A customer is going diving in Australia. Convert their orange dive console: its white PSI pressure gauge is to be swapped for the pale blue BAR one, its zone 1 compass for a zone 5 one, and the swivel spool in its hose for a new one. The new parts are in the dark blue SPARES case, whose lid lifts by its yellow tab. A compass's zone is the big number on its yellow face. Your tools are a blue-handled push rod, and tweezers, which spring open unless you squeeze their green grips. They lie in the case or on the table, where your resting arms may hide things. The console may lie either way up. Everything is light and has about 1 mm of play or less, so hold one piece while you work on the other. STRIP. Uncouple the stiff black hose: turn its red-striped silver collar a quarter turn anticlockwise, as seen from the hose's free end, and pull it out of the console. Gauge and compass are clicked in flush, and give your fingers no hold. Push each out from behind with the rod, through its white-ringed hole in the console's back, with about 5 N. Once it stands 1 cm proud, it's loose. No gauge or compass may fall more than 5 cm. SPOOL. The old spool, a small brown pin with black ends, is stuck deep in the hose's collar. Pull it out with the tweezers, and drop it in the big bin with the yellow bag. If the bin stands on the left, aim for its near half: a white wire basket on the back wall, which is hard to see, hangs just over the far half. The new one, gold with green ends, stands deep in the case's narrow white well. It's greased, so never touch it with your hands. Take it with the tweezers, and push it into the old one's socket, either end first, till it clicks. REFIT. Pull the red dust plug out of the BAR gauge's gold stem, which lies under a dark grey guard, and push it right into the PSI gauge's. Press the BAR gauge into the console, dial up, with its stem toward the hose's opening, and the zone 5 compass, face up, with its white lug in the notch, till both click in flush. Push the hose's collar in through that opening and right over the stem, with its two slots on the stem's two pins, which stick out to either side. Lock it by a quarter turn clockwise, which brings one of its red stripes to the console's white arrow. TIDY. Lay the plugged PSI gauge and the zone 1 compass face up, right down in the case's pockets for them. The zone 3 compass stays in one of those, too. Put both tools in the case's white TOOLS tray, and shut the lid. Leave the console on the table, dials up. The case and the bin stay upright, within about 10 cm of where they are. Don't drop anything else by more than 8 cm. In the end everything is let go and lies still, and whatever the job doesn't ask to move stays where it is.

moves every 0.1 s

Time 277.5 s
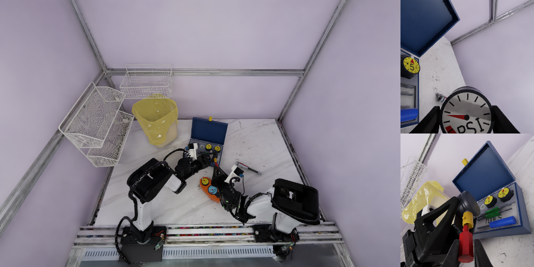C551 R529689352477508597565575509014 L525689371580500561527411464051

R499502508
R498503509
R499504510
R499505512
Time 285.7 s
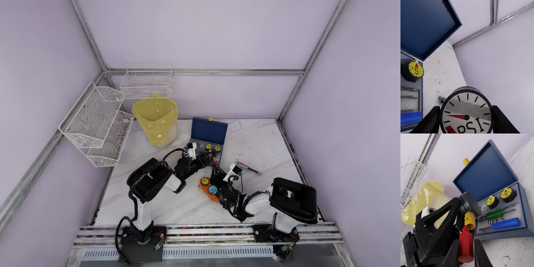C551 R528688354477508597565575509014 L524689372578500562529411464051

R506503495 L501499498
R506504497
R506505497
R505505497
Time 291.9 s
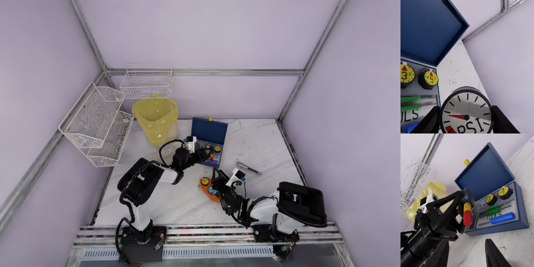C551 R530688348477508597565576509040 L520689379580516558545421459051

R505508497 L485512518501506528490
R502506498 L484513518501506529490
R501504499 L483511518501506529490
R500502500 L481510517501506528490
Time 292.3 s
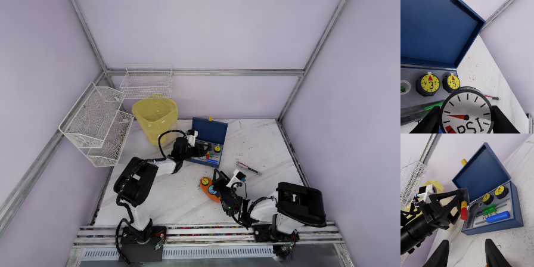C551 R531689347478509597565575508040 L516692386576535554562436454051

L480509516501506528490
L479511516500506528490
L478513516500506529490
L477518517499505530490
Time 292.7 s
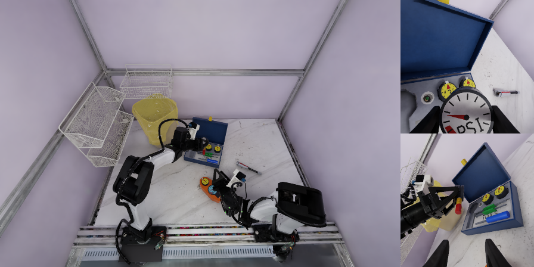C551 R531689347478509597565575508040 L513689393570548552571455446051

L474526517498504531490
L473528517497503531490
L471526516497503531490
L471522517498502531490
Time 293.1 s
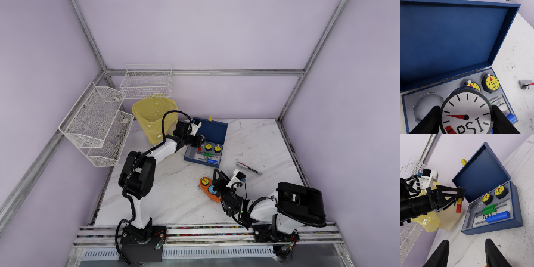C551 R531689347478509597565575508040 L508693400559564550577475441051

L471522516498502530490
L471523515498502529490
L473530511495502525490
L476534506494501521490
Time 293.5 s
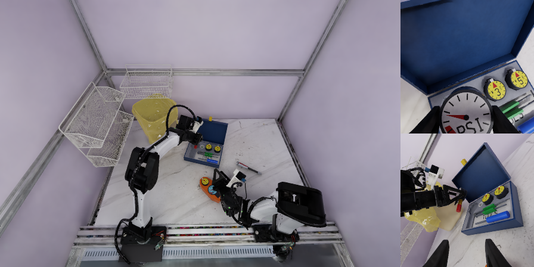C551 R531689347478509597565575508040 L504697406545574549578494437051

L479530502494499516490
L483527499494499512490
L486520499495498508490
L489516501496498506490
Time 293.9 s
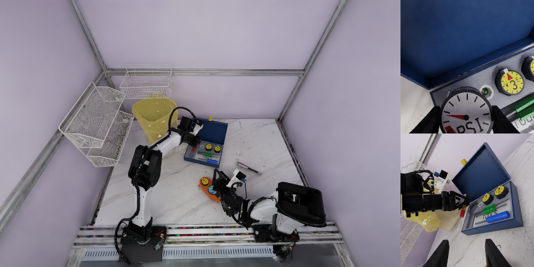C551 R531689347478509597565575508040 L502704405539580546577499436051

L490515501496498505490
L490516501495497505490
L491515501496497505490
L491514501496497504490
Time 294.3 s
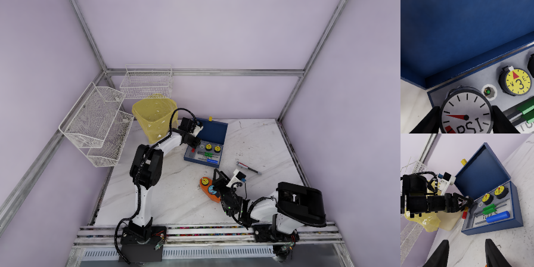C551 R531689347478509597565575508040 L502707406538581544577499436051

L491512500496497504490
L491510500496498504490
L491508500497498504490
L491506500497498503490
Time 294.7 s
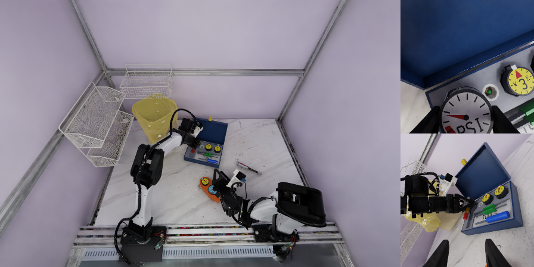C551 R531689347478509597565575508040 L502708406538582544577499436051

L491505500497497503490
L492505500497497503490
L492505500497497503490
L493505499498498502490
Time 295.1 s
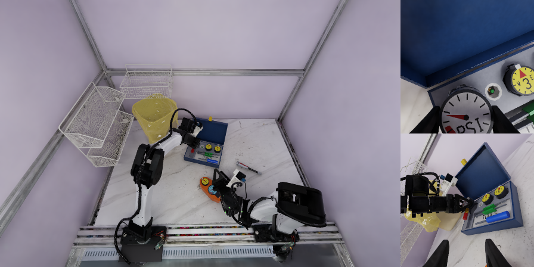C551 R531689347478509597565575508040 L501709406535583543578500437051

L495504499
L498502499
L500502499
L501501499
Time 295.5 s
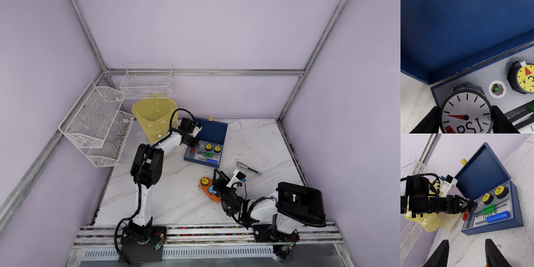C551 R531689347477509597565575508040 L499709406534584543578500438051

hold
L501501499
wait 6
L501504499499500500490
L501507499
L501510499498500501490
L501510499
L501507499
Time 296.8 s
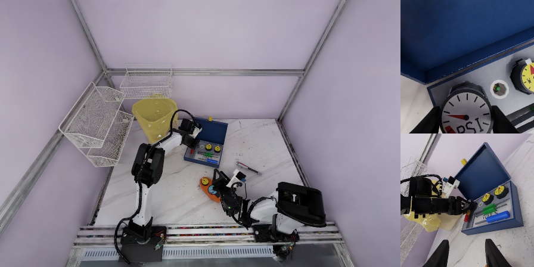C551 R531689347477509597565575509040 L499712406534585541578499438051

L500502500
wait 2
L501501500
hold
L501504501
L501507501499500500490
L500509501
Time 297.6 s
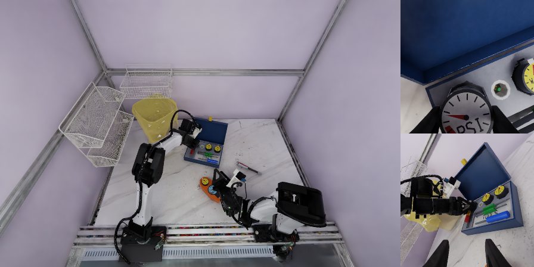C551 R531689347477509597565575509040 L499713406533585541578499438051

L500510500
L501506500
L501505500
L501504500
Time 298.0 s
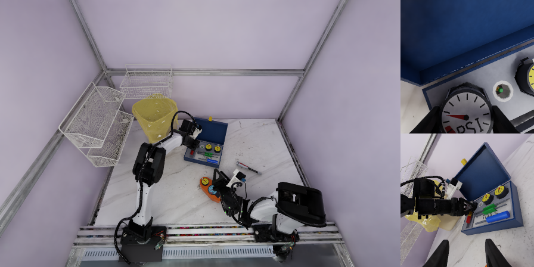C551 R531689347477509597565575509040 L499715406533585541578499438051

L500503500
L500502500
hold
hold
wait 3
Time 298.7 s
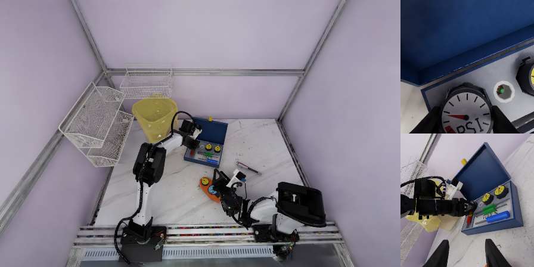C551 R531689347477509597565575509040 L499715406533585540578499438051

hold
hold
R509503511496497494500 L501500499499501501518
R517505522492494488500 L501500499499501501518
R525505530489491483500 L501500500500500501516
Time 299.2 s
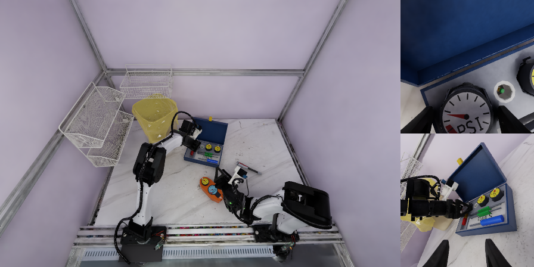C551 R535689352477514596570572506040 L499715406533585540578499438067

R523506530487488481500 L500499500
R516514525485485479500 L500484500502500499500
R510517522485484478500 L499469501504500498500
R501510516488485484500 L500464501505500498500
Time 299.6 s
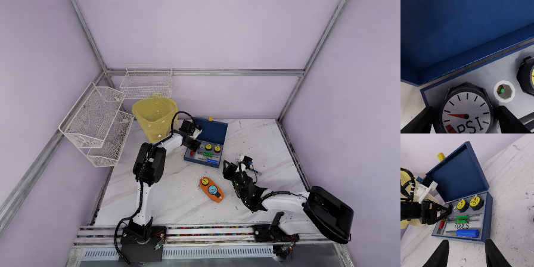C551 R545694362476532592582557502040 L499715405533585540578499438067

R499503519489485485500 L499453493507497497500
R500499523489486485500 L497443487509494496500
R499495526490487485500 L491450473508489497500
R496496525490487486500 L488465464506484498500
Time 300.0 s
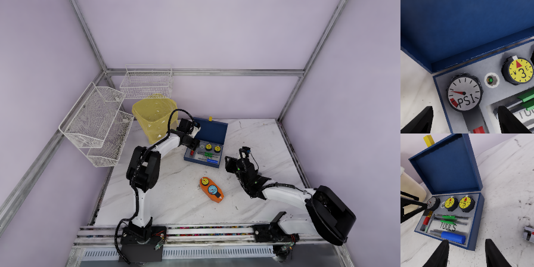C551 R548695370474546585590544504040 L498705400533583546582500442067

R494501519490487487500 L488481462503483499500
R493502518490488487500 L488488463502480499500
R492500520491489487500 L487488465503478499500
R491497521493490488500 L486486466504478499500
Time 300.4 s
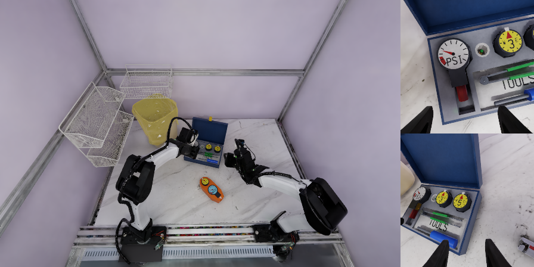C551 R547698376473560575595531509040 L495705385524584548589500455067

R489496522493491488500 L491484466505478499500
R488496523492491487500 L495485465505477499500
R488496522493492488500 L497488467504477499500
R488496522493493488508 L501490465503477499500
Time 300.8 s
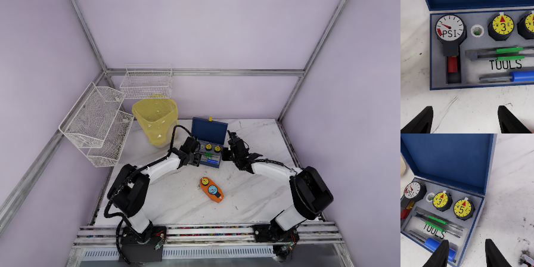C551 R543699384476569568597519515041 L498703373516583553596500470067

R489498520492493488508 L501493464502476500500
R489498521492493488505 L502495462502476501500
R489498520493493488511 L504496461501476501500
R491499519493494488510 L505497463501475502500
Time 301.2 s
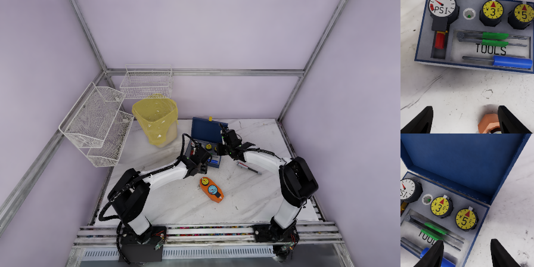C551 R538700391480577560597509521054 L505703361508583554599499486068

R491499518493494488506 L506496464501475502500
R494498513494496491500 L502494476502479502500
R498503509497498494500 L502497477502479503493
R500508505500499497500 L500500477501480504493
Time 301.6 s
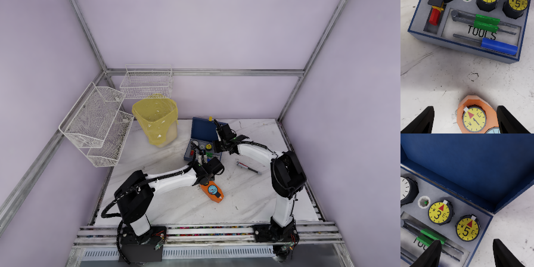C551 R536702394484583554597502526057 L512703351501584555600497502063

R500509506 L501500477501481505500
R499509508503500500500 L501499478501484505500
R498507508504500500500 L495498484502486505500
R499503507504501500500 L490502490503488505500
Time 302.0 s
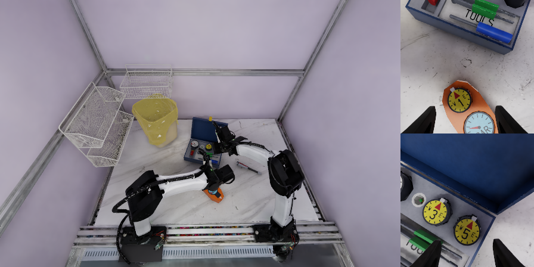C551 R536706395484583554596500527057 L517703344496584554599497513061

R499499507503501501500 L487505495504491504500
R499496507503502501500 L487507498504493504500
R499496506503501501500 L487508499504495504500
R500496505503501501500 L488510499504496504500
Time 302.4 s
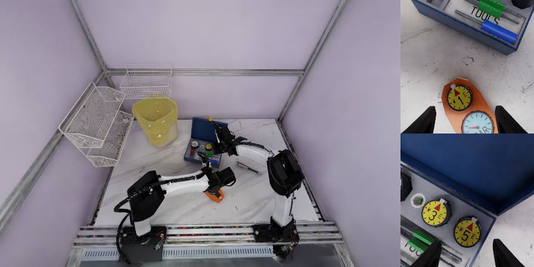C551 R536706395484582554596500527057 L517705344494584554598495519061

R500496505503502501500 L489511498504497504500
R500497504 L490511499504497504500
R501498503 L490508500504497505500
R501499502 L489505501503498505500
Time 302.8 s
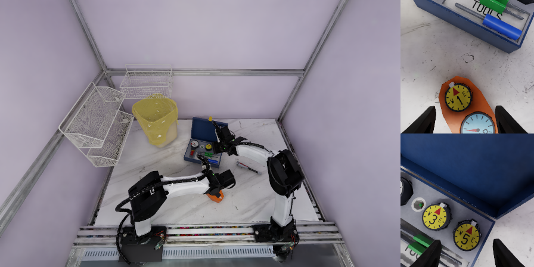C551 R535706396484581556596500527057 L518708343494583555598493520061

L488503501503498505500
L488502500503498506500
L487502500503498506500
L487501500503499506500
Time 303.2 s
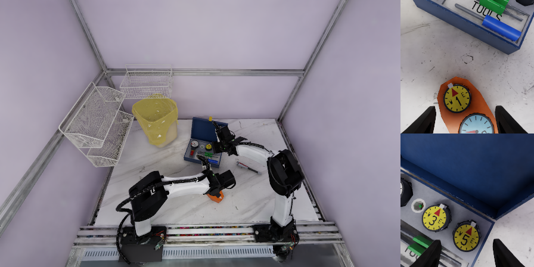C551 R536706397484581557596500526057 L517708343494583556598493521061

L487502500502499506500
L490501499501499505500
L494499499500500503500
L497499499
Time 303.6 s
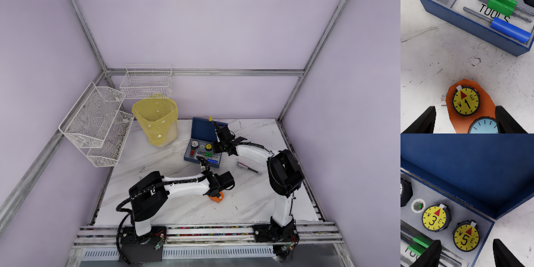C551 R536706396485581557597500526057 L515708343490581557598497522061

hold
hold
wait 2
R499505500499499499500 L501505501
R499510501 L501511502499500501500
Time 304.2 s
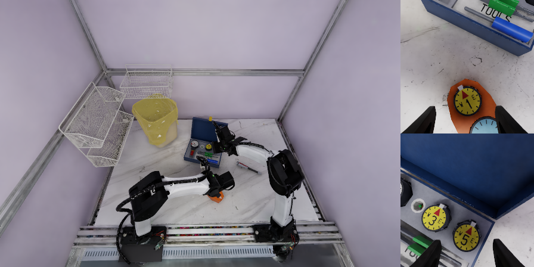C551 R536706396485581556597500526057 L514709343489582557598498522061

R499514501498500499500 L501516503
R499515501 L501520503498500502500
R499510501 L502516502
R498508502499499500500 L502514503
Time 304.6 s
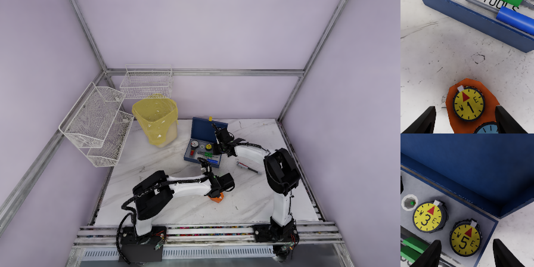C551 R536711396486583555597499526057 L514713343487582556598501522061

R498506503 L502513503498501501500
R498506503 L501514503
R497504503 L501513503
R497504503500499500500 L501509503
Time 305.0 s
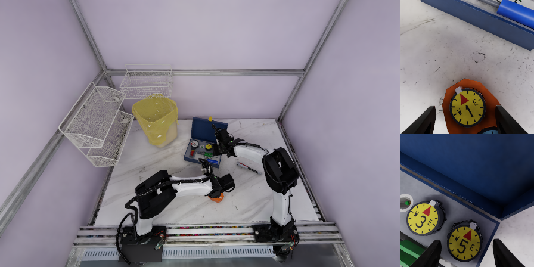C551 R536713397486583554597499526057 L515715343486582556598502521061

R497506502 L501506503
R497508502 L500506502
R497505502 L500506502
R497502502 L500505501
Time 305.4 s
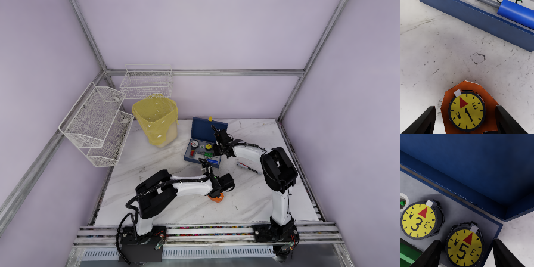C551 R536715397487583554597499526057 L515716344487582556598502521061

R497501501 L500504500
R498501501 L501503499
R498501500 L500503498
R498501500 L500503498
